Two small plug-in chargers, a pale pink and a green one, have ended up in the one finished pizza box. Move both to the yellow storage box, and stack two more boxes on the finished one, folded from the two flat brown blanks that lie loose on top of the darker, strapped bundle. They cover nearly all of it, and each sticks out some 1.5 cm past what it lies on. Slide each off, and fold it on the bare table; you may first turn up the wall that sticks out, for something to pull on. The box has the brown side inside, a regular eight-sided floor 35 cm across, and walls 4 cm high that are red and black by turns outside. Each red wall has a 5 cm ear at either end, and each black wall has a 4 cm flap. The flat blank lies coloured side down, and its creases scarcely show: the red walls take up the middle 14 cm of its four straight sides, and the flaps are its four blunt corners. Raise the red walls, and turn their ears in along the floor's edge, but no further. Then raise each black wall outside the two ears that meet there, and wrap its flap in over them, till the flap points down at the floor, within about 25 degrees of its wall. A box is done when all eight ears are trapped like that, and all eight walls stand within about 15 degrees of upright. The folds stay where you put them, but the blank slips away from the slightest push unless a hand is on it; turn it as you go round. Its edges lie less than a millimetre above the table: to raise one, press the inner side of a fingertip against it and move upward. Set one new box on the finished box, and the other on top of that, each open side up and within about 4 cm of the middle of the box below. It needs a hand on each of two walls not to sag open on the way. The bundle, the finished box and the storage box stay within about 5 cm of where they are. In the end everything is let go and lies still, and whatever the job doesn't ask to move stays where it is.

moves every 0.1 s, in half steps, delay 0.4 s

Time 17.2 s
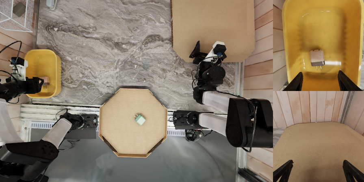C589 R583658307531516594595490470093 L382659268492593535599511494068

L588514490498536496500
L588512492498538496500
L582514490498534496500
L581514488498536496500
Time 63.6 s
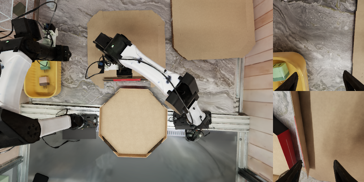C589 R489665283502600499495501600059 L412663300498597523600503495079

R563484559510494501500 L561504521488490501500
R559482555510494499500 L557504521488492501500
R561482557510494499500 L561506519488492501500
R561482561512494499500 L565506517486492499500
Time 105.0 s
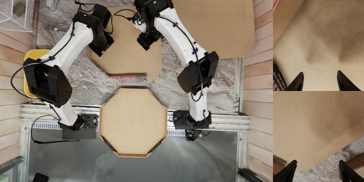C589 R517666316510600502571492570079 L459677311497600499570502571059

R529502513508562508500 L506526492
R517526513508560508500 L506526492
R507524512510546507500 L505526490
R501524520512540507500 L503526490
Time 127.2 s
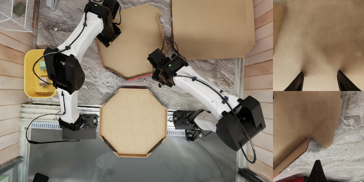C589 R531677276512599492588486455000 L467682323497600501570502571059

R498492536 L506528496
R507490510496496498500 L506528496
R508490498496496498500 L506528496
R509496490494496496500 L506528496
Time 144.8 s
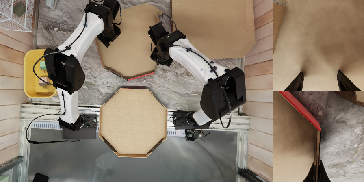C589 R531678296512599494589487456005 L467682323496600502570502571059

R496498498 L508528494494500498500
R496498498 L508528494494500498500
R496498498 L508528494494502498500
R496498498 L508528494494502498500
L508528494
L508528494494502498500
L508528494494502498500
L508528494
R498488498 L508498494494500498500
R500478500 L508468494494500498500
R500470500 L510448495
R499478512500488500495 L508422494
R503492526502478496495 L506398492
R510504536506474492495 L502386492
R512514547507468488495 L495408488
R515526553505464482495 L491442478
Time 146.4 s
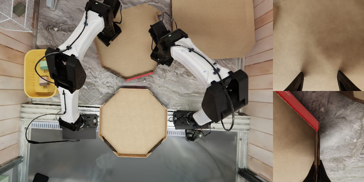C589 R529673295507599492591490459005 L468680324496600500570503571059

R511532560503460480495 L489468475492500500500
R509534562503458480495 L491472480
R507532562503456480495 L493470486
R505532562503454480495 L493470488
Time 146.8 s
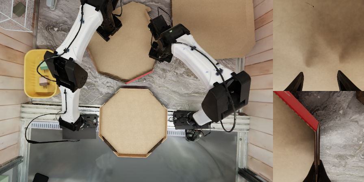C589 R525669300503600496597496476005 L469669325498600502571500571059

R499532560503454480495 L496470492
R497534558503456480495 L496470498
R508536540501470480495 L498472504
R508538532501474478495 L498474506506500498500
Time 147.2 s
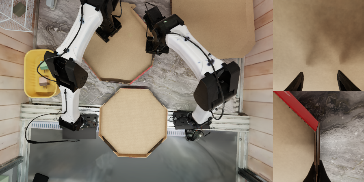C589 R520669308503600499600497501005 L469669323497600498571503571059

R509540526499478478495 L500476506506500498500
R506538532501480478495 L500480506506500498500
R508540530501484480495 L500484504
R517542521499492478495 L500492502
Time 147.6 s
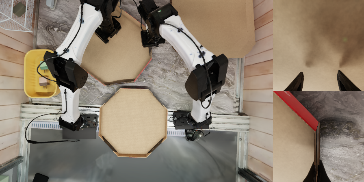C589 R515669315503600502598497522005 L469668322497600497570505571059

R525548517499498478495
R527554515499504478495 L500508502
R527554515499506480495 L500510502
R529556515501506480495 L500508502
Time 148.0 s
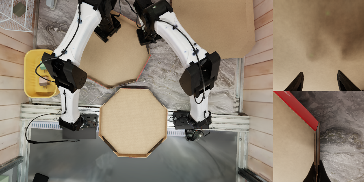C589 R511668318502600503594497534005 L469665323498600499571502571059

R531558512501508480495 L500510500
R531558512503508480495 L500508500
R531560510501508480495 L500508500
R531554512503508480495 L498508500
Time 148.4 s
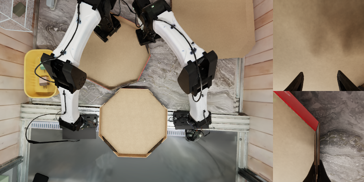C589 R511670318503600502593497536005 L469664323498600500571502571059

R531548514503508482533 L498508498
R531548512503508482533 L498508498
R531546512503508480524 L500508498
R533544512503510480500
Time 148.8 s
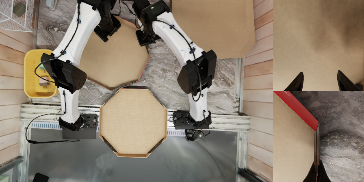C589 R511671318503600501593497536005 L469664323498600500571501571059

R531538512503508480500
R529536511501508482500
R524526509501506486500
R518512507501504490500
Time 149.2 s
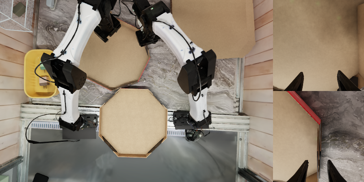C589 R511673318503600502593497536037 L469665323498600500571502571059

R510500505504502494500
R504496504
R502496502
R500496500
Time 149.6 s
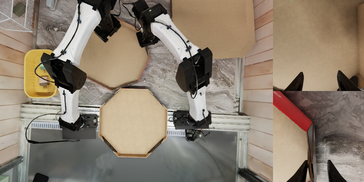C589 R513678318510600501594490534037 L469665323498600500571502571059

R500496500
R498496498
R498496498
R498496498
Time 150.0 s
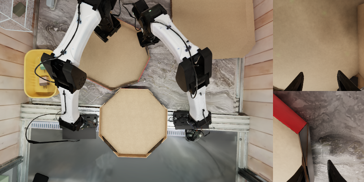C589 R514678319512599502594488533037 L469665323498600500571502571059

R500496500
R500496500
R498494500
R498494500
R498494500
R498494500
R498456500 L500472500504516498500
R498416500500496502500 L500448502510532497500
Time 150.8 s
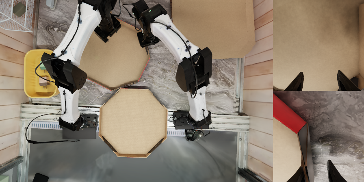C589 R514678319512599502594488533037 L469666323498600499571502571059

R498390502504496504500 L480450501506542498520
R500384500506494504500 L460460496502544500520
R507408488 L450468493498540500512
R492440460496494498522 L442470493500538498500
R475470439494496496522 L441470491502538498500
R460496418490496495512 L445466491506540496500
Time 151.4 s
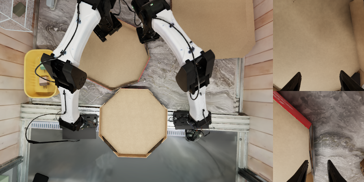C589 R513666321510599506594489534037 L468664323498600500581501558078

R463498434492496496500 L468462500510532493500
R459496440 L468462504512532493500
R459492442502502502500 L466468506512534491500
R455492434 L456472500510536493500
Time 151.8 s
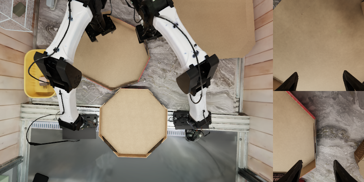C589 R510661315511599504592489537059 L458665322496600496590505544079

R458488456506502504500 L464470504510528493500
R452490456506500506500 L464468506512528493500
R452496452506502504500 L466468504512532491500
R449500439 L458470500510538492500
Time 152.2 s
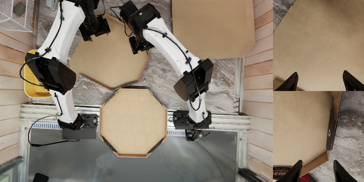C589 R505663304513599500591488539059 L452665321497600496595504530079

R458494454504502504500 L466468504510528493500
R471518475504502506500 L456470504512534493500
R490546499504502506500 L448472501510544493500
R500570508504502504500 L434474497510552492500
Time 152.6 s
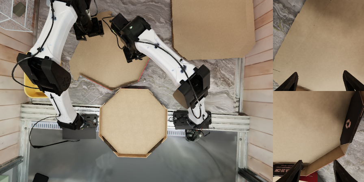C589 R497664295513599501591487541059 L445666321499600496599502517079

R495580512504500506500 L422472502512556491500
R489558519506500508500 L448502503512558491500
R487540521506500508500 L480526503512560491500
R489522519506500506500 L504524506510548493500
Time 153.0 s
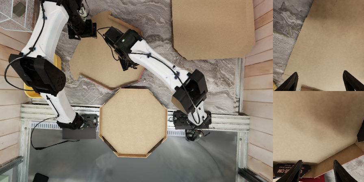C589 R495671289514599500590487543059 L436667321499600496600501499079

R495522512 L515524511512544493500
R500524508 L515522517514536493500
R502524506 L514530509510534493500
R502522504 L514526507508530494500
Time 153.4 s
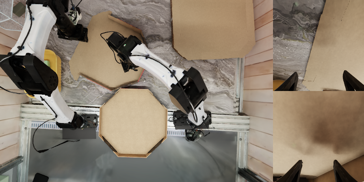C589 R493677290511599503590489542059 L427673319501600494597498476079

R504520504 L514518509508524494500
R504522504 L514518507506516494500
R504522504 L514518505504510494500
R506524504 L514520501502506494500
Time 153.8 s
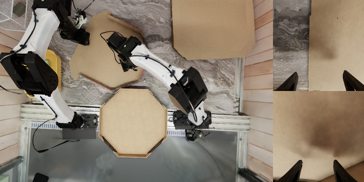C589 R493678291510599504590489542059 L427677320501600497592498461079

R506526502 L514522501502504494500
R506528502 L514524499
R506526502 L514522499
R506524502 L514516499
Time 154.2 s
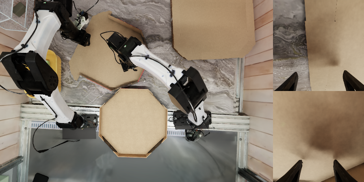C589 R493678291509599505590489542059 L427679322501600499590498456079

R506524502 L514510499
R506522502 L514506499
R506522502 L514506499
R506522502 L514506499
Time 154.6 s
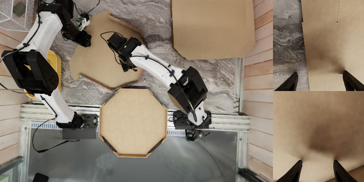C589 R493679291509599505590490542059 L427682321502600499590498456079

R506520502 L514506499
R506514500 L514506499
R506512500 L514506499
R506512500 L512506499
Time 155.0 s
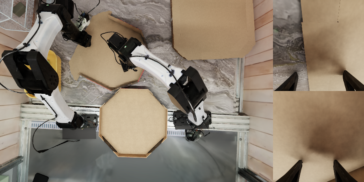C589 R493680291510599505590489542059 L427682321502600499590498456079

R504512500 L512506499
R504510500 L512506499
R504510500 L512506497
R504510500 L512506497
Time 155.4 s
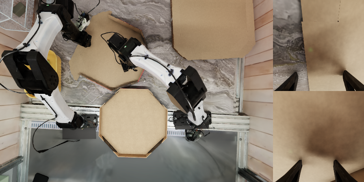C589 R493680291510599504590489542059 L427682321502600500590498456079

R504510500 L512506497
R504510500 L512506499
R504510500 L512506499
R504510500 L512506499
R504510500 L512506499
R504510500 L512506499
R498516500 L514496505
R494524502 L515484511500506496500
R494522502 L520484509500506496500
R496522502 L524486503
R496522500 L516496495
R496522500 L506508496
R496522500 L500508496498498502494
R496522500 L500510496500498504494
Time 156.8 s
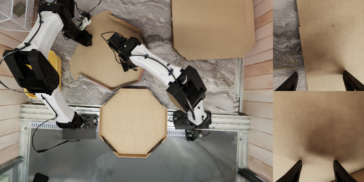C589 R493681291510599504590489542059 L429682323504600500588497454079

R496522500 L502510496500498504490
R498522500 L506508494498498502493
R496522500 L508508492498498502489
R496522500 L508508492498498502493
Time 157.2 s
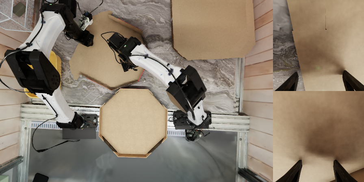C589 R493681291510599504590489542059 L430682323503600501588498453074

R498522500 L507508490498498502490
R496522500 L508510492498498504493
R496522500 L506510492498498504489
R496522500 L505510490496498504492
